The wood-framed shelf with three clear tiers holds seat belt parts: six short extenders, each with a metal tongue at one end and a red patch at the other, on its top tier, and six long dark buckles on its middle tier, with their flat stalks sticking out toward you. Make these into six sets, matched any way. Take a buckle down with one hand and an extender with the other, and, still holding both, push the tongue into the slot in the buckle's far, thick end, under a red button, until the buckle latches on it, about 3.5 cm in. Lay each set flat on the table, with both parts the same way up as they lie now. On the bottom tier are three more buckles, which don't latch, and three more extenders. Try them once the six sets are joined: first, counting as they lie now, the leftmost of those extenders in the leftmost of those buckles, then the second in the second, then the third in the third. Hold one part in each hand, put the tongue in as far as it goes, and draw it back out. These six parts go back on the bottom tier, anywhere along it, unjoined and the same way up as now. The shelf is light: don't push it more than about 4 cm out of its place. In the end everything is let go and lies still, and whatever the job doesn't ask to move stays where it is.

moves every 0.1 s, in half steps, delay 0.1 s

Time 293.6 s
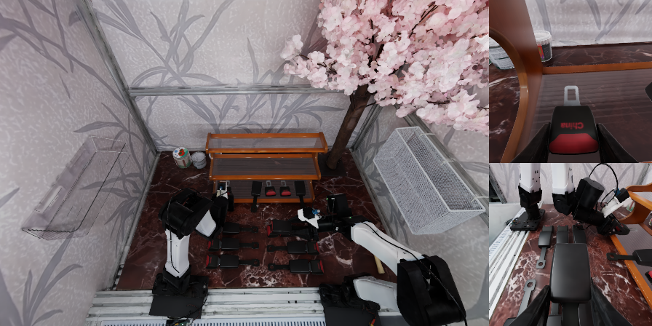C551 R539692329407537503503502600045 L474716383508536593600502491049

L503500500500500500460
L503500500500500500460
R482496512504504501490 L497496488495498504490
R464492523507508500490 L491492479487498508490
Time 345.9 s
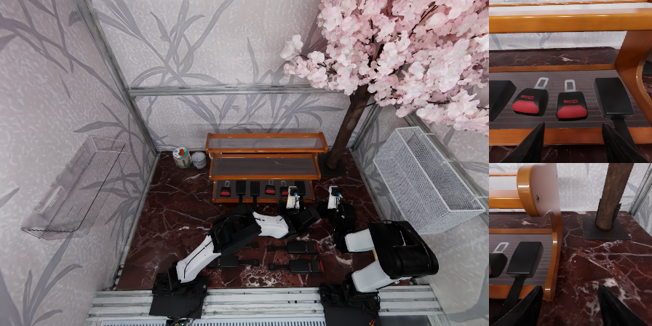C551 R589709370497538593600501503064 L546709372499535594600504500062

hold
hold
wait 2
L500508510498496499506
L500516520497494500506
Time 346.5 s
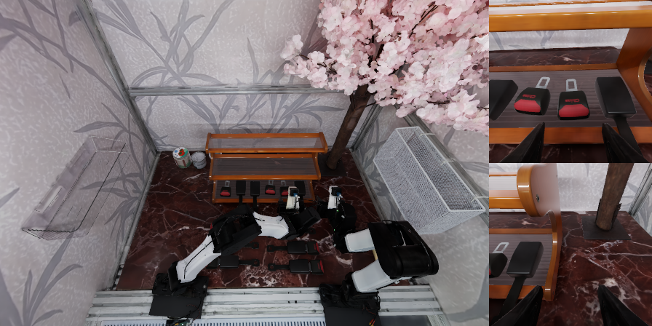C551 R589709370497538593600501503064 L546710372498535594600504500063

L505520534497492498500
L505520541498494496500
L499518546
L497516545
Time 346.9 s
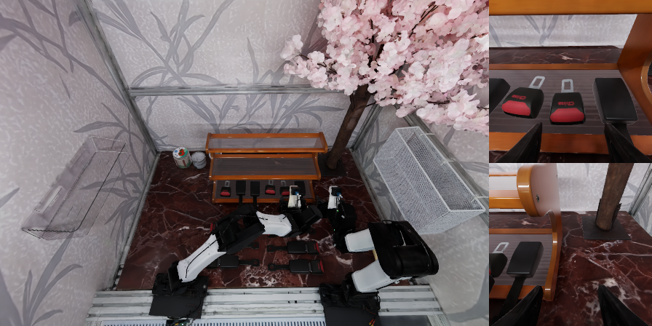C551 R589709370497538593600501503064 L548712376496535593600503503067

L497514538
L502512531
L502510524
L502510518500504497500
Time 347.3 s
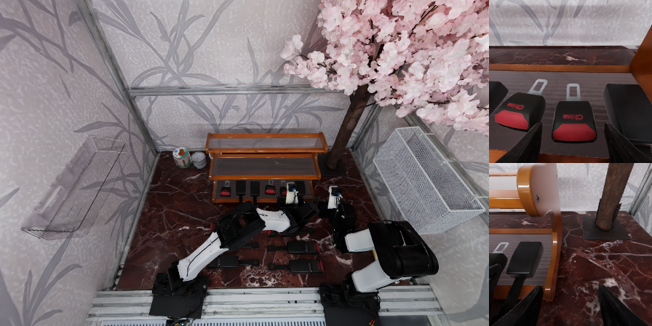C551 R589709370497538593600501503064 L546715381493535593600503506067

L503508512
L504508508
L505506506
L504506505
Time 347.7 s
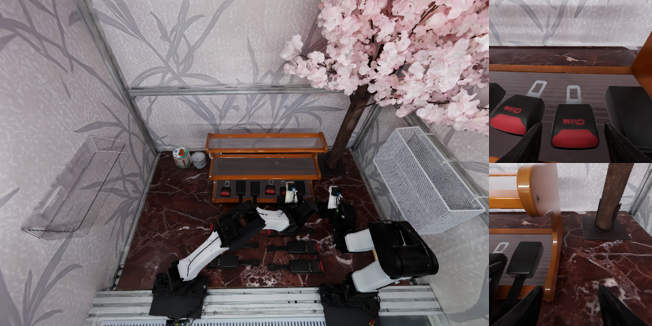C551 R589709370497538593600501503064 L546715382493535594600503506067

L504506505
L504506505
L504506505
L500506503
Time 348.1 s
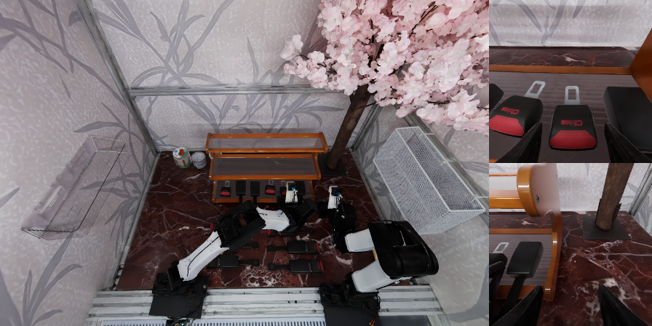C551 R589709370497538593600501503064 L546715382494535594600502505067

L499504502
hold
hold
L498504499
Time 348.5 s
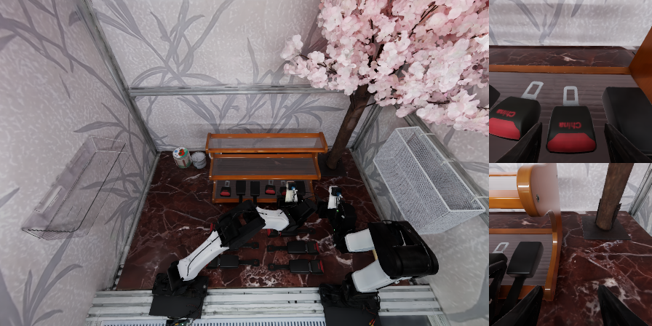C551 R589709370497538593600501503064 L547716383495535593600502504067

hold
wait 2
L498500499499500502460
L498502499499500502460
L498502499499500502460
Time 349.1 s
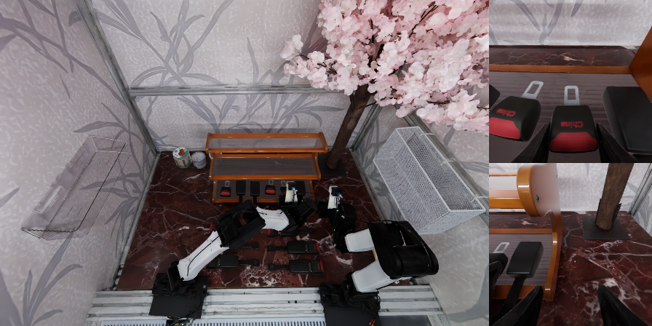C551 R589709370497538593600501503064 L547716383495535593600502504049

L498502499499500502460
L498502499499500502460
L498502499499500502460
L493488493498498503490
